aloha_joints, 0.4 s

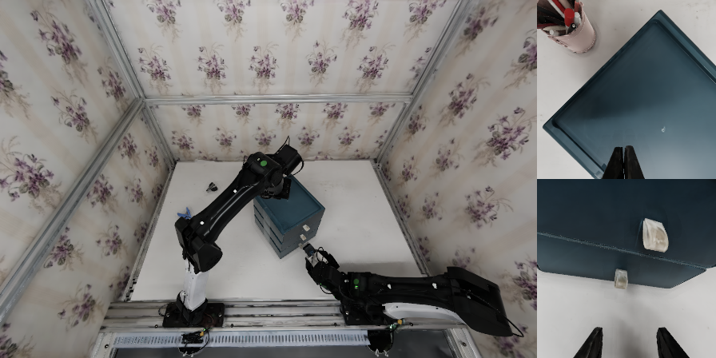R joints 69 61 13 0 39 12, 180 -116 68, 78 28 -56, 52 -80 32, 41. L joints -45 114 129 -84 -12 -31, 329 21 269, 41 -10 -91, -21 -98 1, 0. Camera -133 49 889, 65 0 -76, -1 -100 0
[-0.789, 1.985, 2.254, -1.461, -0.212, -0.539, 0.00, 1.206, 1.064, 0.225, 0.008, 0.679, 0.205, 0.46]

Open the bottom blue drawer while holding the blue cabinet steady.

[-0.787, 1.931, 2.095, -1.351, -0.211, -0.538, 0.00, 1.172, 1.177, 0.185, 0.379, 0.651, 0.123, 0.46]
